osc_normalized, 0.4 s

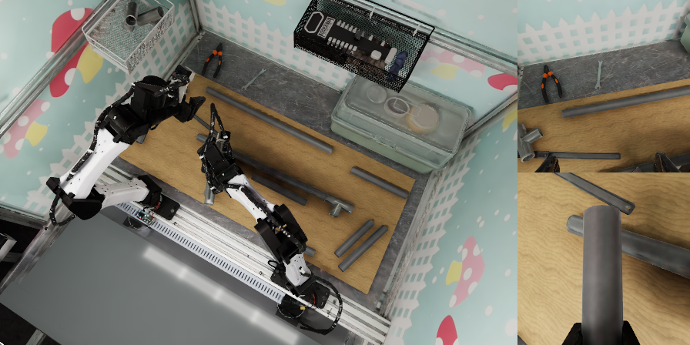R 223 163 98, 35 54 -76, 40 -83 -39, 27. L 302 249 339, 84 -10 -53, -16 -99 -6, 60. Camera -76 -184 1206, 28 16 -95, 49 -87 0

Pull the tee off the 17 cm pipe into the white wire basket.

[0.045, -0.285, 0.186, 0.085, 0.033, -0.314, 1.00, -0.245, -0.268, -0.026, -0.047, -0.072, -0.144, -0.27]
